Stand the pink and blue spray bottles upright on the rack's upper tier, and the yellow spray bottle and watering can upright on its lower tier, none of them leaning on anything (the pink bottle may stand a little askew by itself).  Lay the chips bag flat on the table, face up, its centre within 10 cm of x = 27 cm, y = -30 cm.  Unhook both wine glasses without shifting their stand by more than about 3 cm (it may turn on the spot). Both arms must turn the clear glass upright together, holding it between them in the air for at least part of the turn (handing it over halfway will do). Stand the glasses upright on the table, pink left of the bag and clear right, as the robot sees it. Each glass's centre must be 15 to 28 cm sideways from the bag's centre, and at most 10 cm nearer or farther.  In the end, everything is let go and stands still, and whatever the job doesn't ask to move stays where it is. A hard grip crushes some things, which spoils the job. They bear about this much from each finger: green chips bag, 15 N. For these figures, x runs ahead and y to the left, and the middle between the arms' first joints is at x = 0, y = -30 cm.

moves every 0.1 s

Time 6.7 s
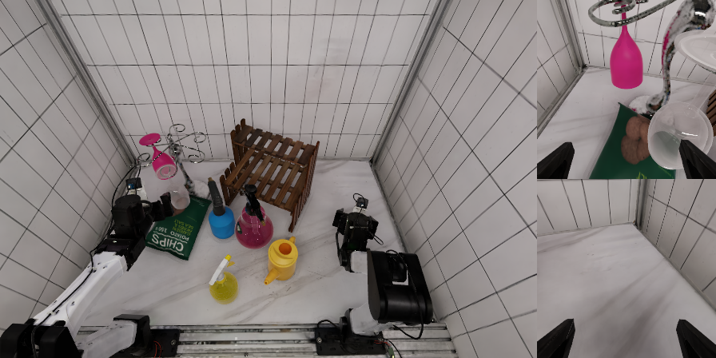C550 R581700377534537587594497465093 L405671374488538592599493516093

R489494495502498501500 L515497498507508500500
R478488490505495501500 L530494496514516499500
R461478481509491502493 L547495488521525499493
R451470476512489503493 L561488483528532499493
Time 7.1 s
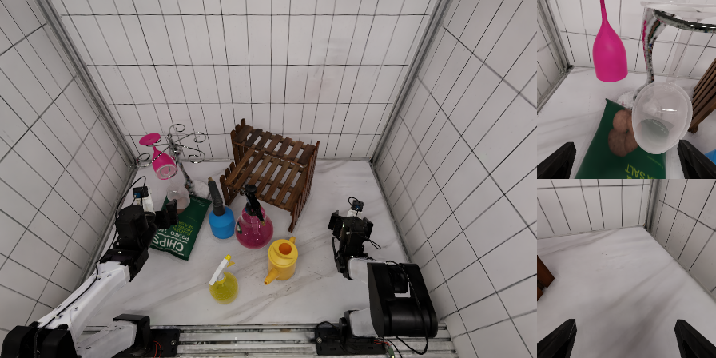C550 R572696373526533591596500473088 L412676371502532595600491501088

R445464473514488503491 L567485480531535500491
R444464471515488503495 L567483480532536500495
R444466469514488503492 L560483485528532499494
R445469468514488502495 L553486488524528499500
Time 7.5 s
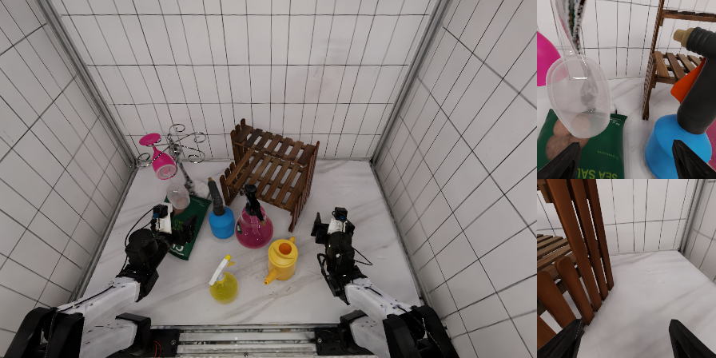C550 R553685365508517598599505491079 L429682366530517594595492471080

R446468467515488502492 L543486493519523499500
R446469467516489501495 L536489495516518500500
R444471467515488500492 L521491498510510500500
R443472467516488499495 L510497498505505501500
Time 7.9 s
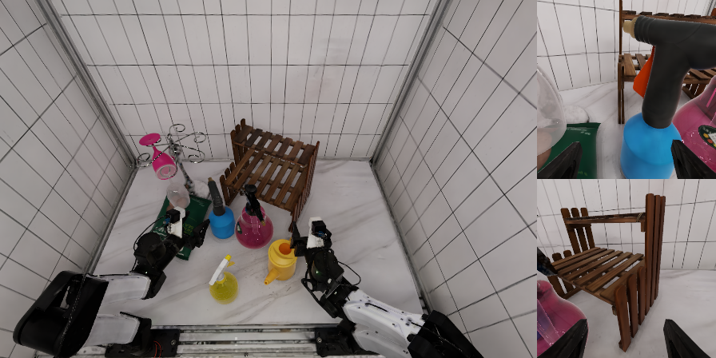C550 R526675352482500598598507518068 L440685365548510587588495452079

R446475469514488498493 L503495499504501500500
R449478471513488498495 L502496499
R457482478509490498494 L502497499
R462481484507491501500 L501496499
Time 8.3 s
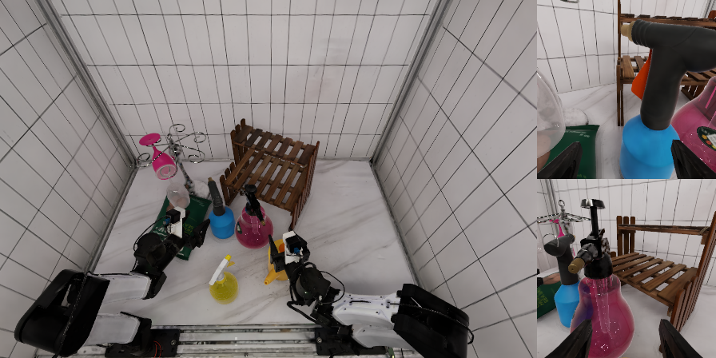C550 R507673343463495593593498537060 L440685365548508587587495452079

R477481494505496502500 L501497499
R489484499504499503500 L501497499
R498487501503501503500 L501498499
R500489501502501503500 L501498499
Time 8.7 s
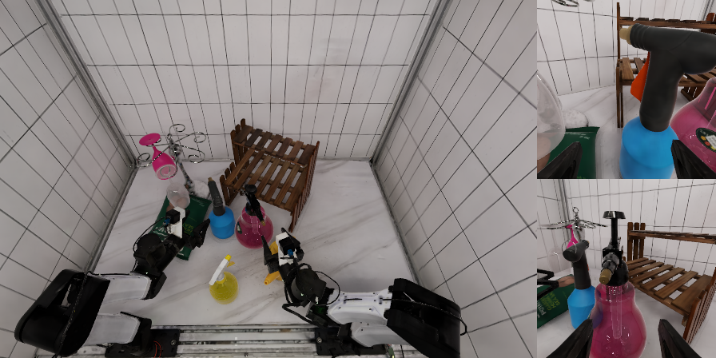C550 R503671342460492591592498540059 L440684365549507587587496452079

R499491501
R499491501
R500492501
R500494501
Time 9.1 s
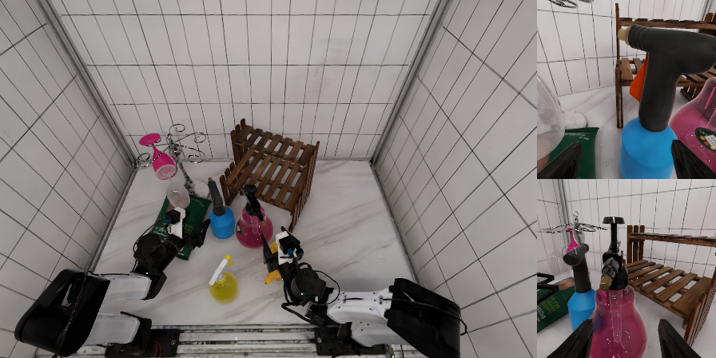C550 R503670342460491591592499540059 L441684364549507587587496451079

R500497500
hold
hold
hold
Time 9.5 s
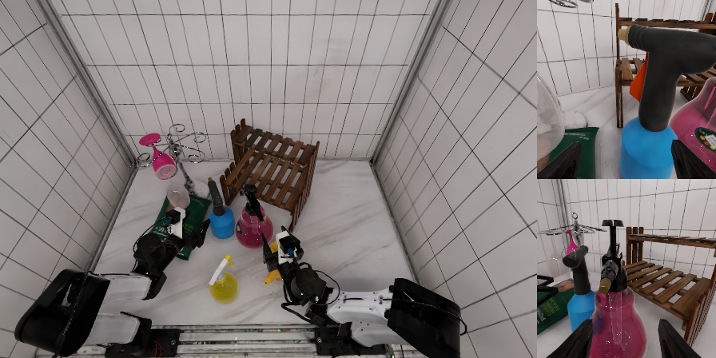C550 R503669342461490592592499539059 L441684364549507587587496451079

hold
L516495500505508500500
L531490500511516499500
L536497507509516500500
L534498515507513499500
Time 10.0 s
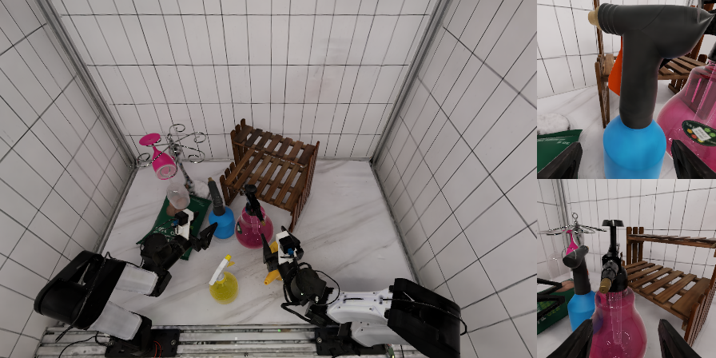C550 R503669342461490591592499539059 L448688365558507581581497442079

L529492526506506499500
L525493533503501499500
L521494530
L516497526501499500500
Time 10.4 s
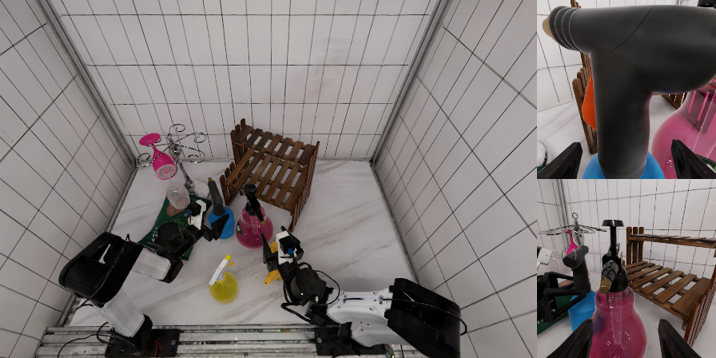C550 R503669342461490591592499539059 L457686373563502578578499437079

L508502516
L503503510499499500500
L500502506
L500502506
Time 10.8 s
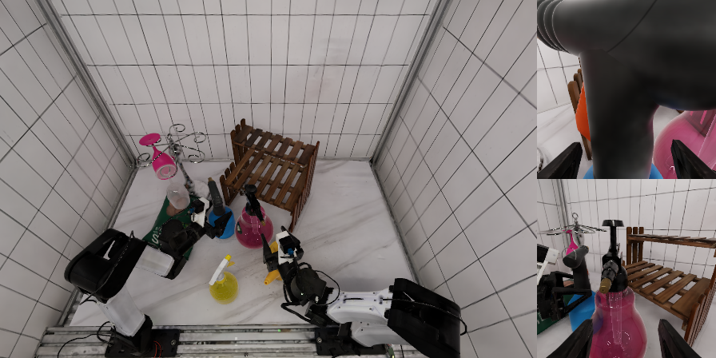C550 R503669342461490591592499539059 L458686375563503578578499437079

L500501506
L500501506
L500501506500499500460
L500500505500499500460
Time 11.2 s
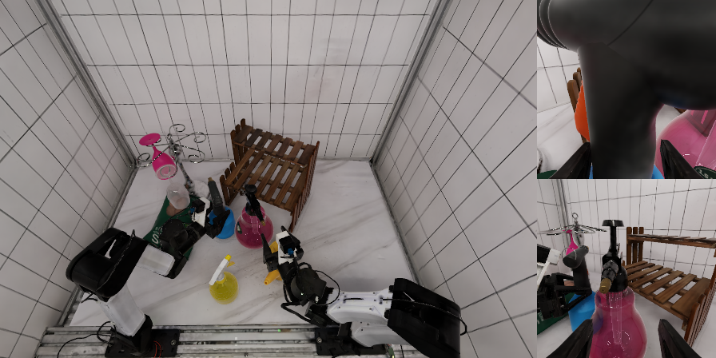C550 R503669342461490591592499539059 L459686375563503578578499437051

L499499504500499500464
L499499502500499500481
L499499502500499500482
L499499501500500500482
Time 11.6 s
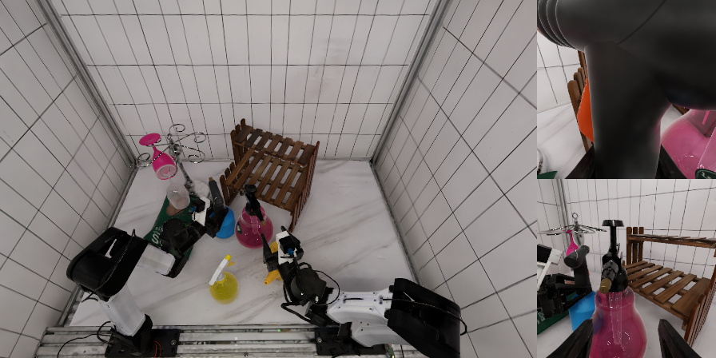C550 R503669342461490591592499539059 L459686376563503578578499437042

L498495501496499502490
L497491501492499505490
L493472505491497508490
L489454509494495509490
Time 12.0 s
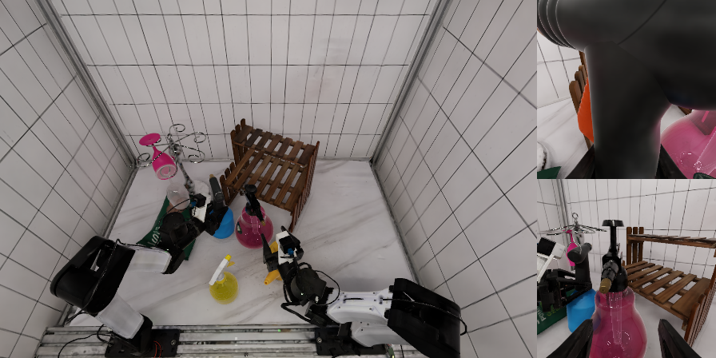C550 R503669342461490591592499539059 L458682377561511578579498439042

L489435513496492507490
L489431513494490505490
L493432513493489505490
L497432512492490505490
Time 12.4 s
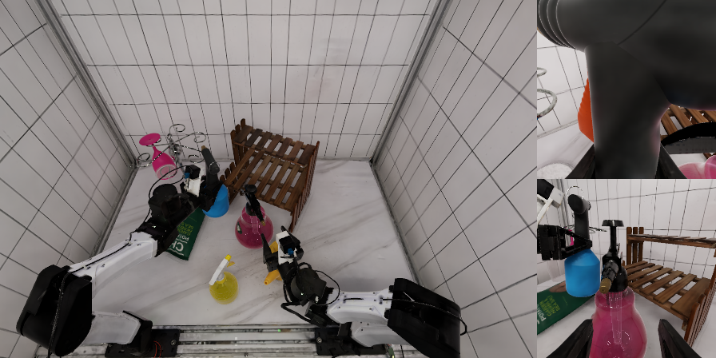C550 R503669342461490591592499539059 L456655384553513584585501447042

L506431514494492503490
L512428516496494501490
L521431525498496498490
L527439533499497496490
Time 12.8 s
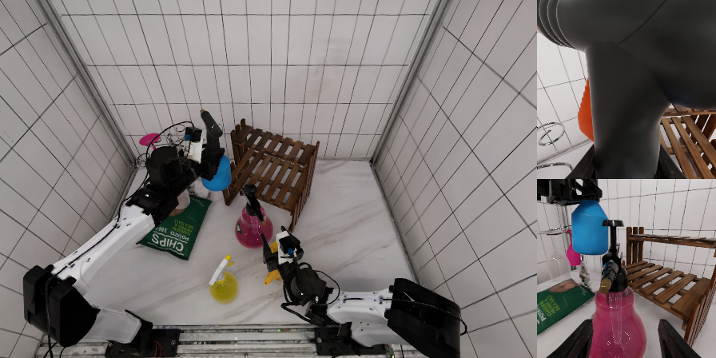C550 R503669342461490591592499539059 L462628392548511587587502451042

L531448540500498495490
L532451543502499495490
L531451545506499494490
L529451545509499493490
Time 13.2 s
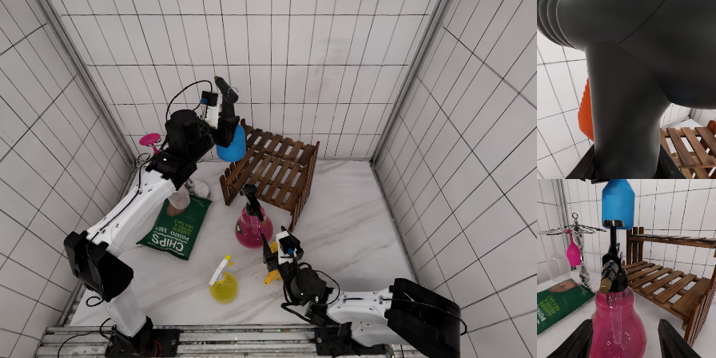C550 R503669342461490591592499539059 L473612409547506588588501453042

L527459542513499491490
L526465540516500490490
L521481534516500490490
L519488530517501491490
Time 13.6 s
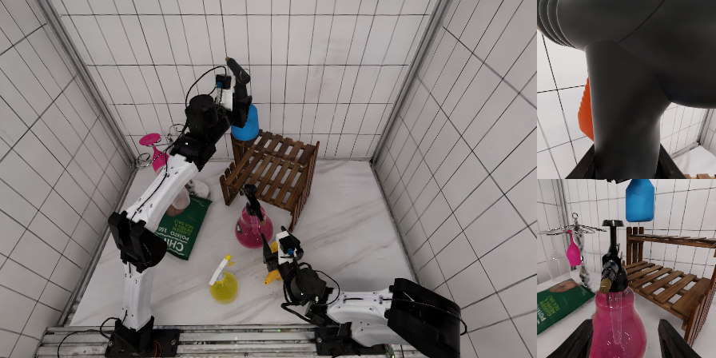C550 R503669342461490591592499539059 L481609424546494588589501454042

L514506522508501495490
L511516516502501498490
L505511506500501499490
L502504500500501499490
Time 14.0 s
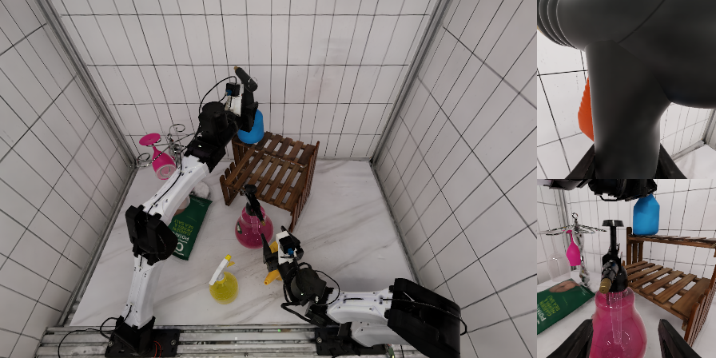C550 R503669342461490591592499539059 L485618431546496589589501454042

L501498497
L501497497
L501498497
L500498497
L500498497
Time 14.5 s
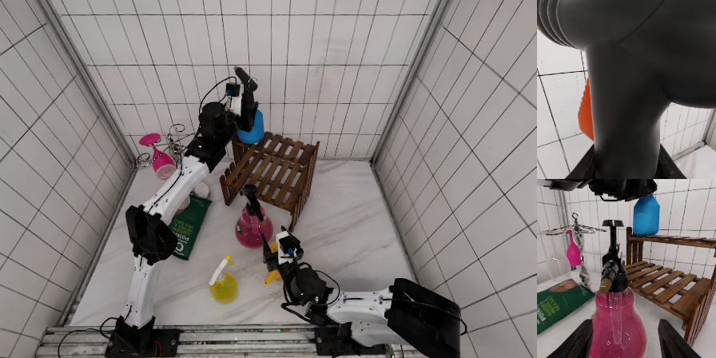C550 R503669342461490591592499539059 L485618431546495589589501454042

L501498497
L500498497
L500498497
L500498497
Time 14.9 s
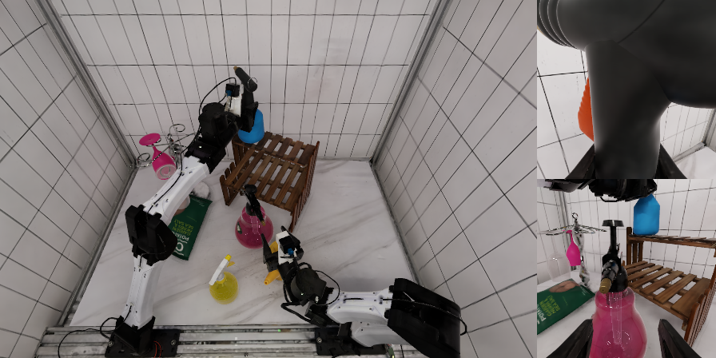C550 R503669342461490591592499539059 L485618431546494588589501454042

L500498498
L500498498
L500498498
L500498498
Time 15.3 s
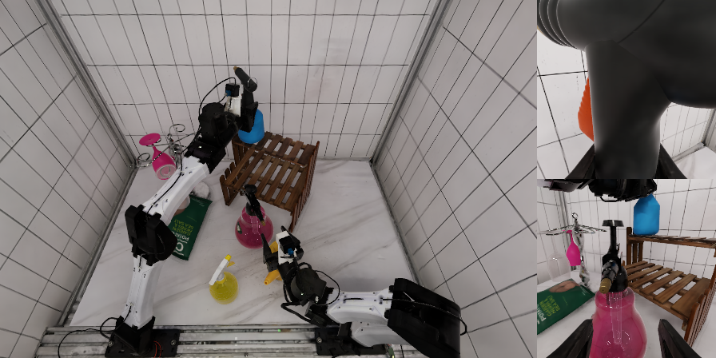C550 R503669342461490591592499539059 L485618431546494588589500454042

L500498499
L500498499
L500498499
L500498499
L500498499
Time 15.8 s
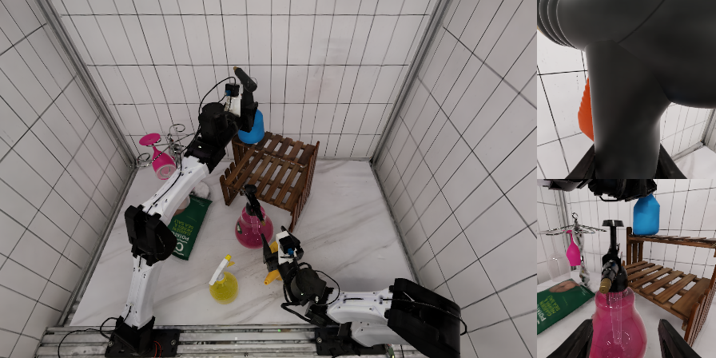C550 R503669342461490591592499539059 L485618431546495589589500454042

L500498499
hold
L500498499501500500535
L500498500501500500535
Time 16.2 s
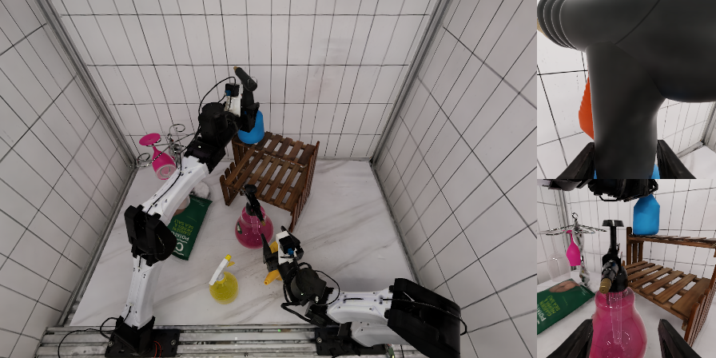C550 R503669342461490591592499539059 L485618430546495589589500454063

L500498500501500500524
hold
hold
hold
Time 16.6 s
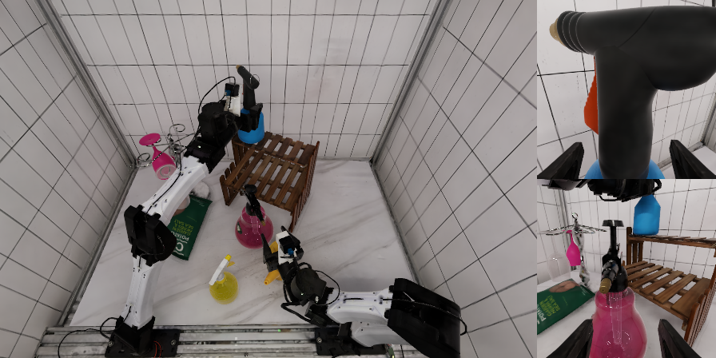C550 R503669342461490591592499539059 L485618430546495589589500454076

R489490502503498501500 L497496493503500499500
R479479503505497501500 L493493486504500498500
R473478510505496502500 L486493473504500498500
R473484514504495501500 L482488464506500497500
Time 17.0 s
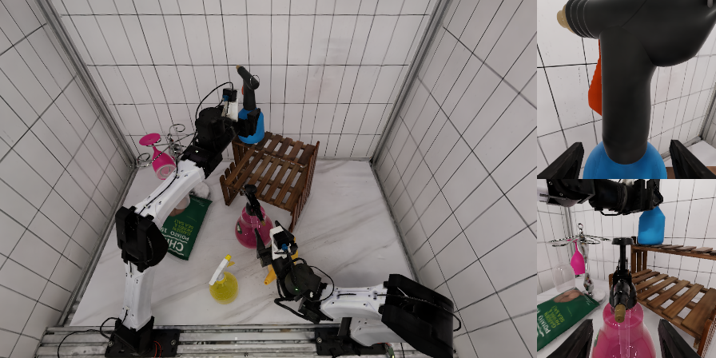C550 R497663344459486590591500541059 L482621425546497589589500454076

R476493524502495499500 L476492459503502499500
R478497533500496498500 L474496459501505501500
R483497533500498499500 L467510456496507504500
R486500528 L460524454491509507500
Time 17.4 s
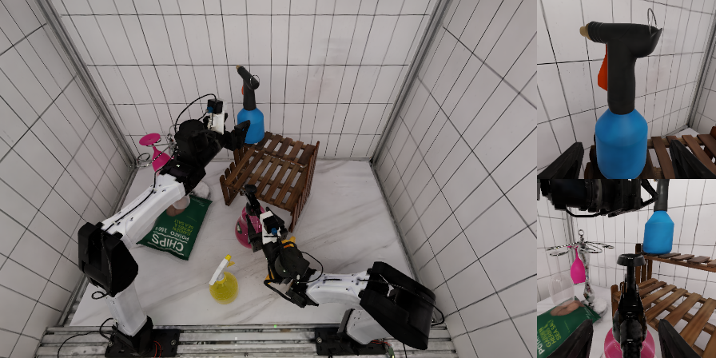C550 R491659354459484590591500542059 L474620409551499586586500449076

R493506516498499498500 L457537450488507509500
R498508509 L461545445487506510500
R499508504 L471555439486505510500
R499508503 L476562438485505510500
